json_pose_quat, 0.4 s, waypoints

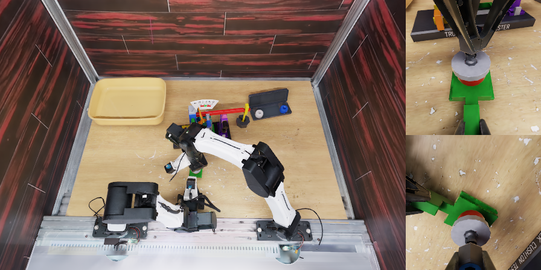R 235 29 77, 3 -1 -100, 90 44 2, 21. L 165 36 24, 92 -8 -38, -9 -100 0, 14. Camera -137 -15 981, 49 2 -87, 2 -100 -1
{"right": {"position": [0.235, 0.029, 0.077], "rotation": [0.014, 0.531, 0.847, 0.002], "gripper": 0.021}, "left": {"position": [0.165, 0.036, 0.024], "rotation": [0.025, 0.831, -0.035, 0.554], "gripper": 0.014}}

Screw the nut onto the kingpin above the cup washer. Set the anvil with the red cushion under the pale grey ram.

{"right": {"position": [0.235, 0.030, 0.061], "rotation": [0.013, 0.531, 0.847, 0.002], "gripper": 0.013}, "left": {"gripper": 0.000}}
